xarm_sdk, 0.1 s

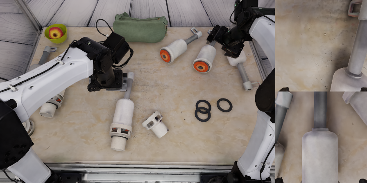R 520 -323 122, 38 7 -92, -48 -84 -26, 85. L 325 114 122, 18 1 -98, 2 -100 -1, 76. Camera 5 1 695, 47 2 -88, 1 -100 -1
right.set_servo_cartesian([520.3, -322.8, 122.0, -164.1, -16.8, -34.4])
right.set_gripper_position(845)
left.set_servo_cartesian([324.7, 114.5, 121.7, -179.4, -10.5, 0.9])
left.set_gripper_position(758)

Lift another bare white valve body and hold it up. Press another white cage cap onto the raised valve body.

right.set_servo_cartesian([520.3, -323.0, 119.7, -164.2, -16.7, -34.4])
right.set_gripper_position(849)
left.set_servo_cartesian([409.1, 135.8, 133.7, -179.3, -20.5, -1.6])
left.set_gripper_position(755)
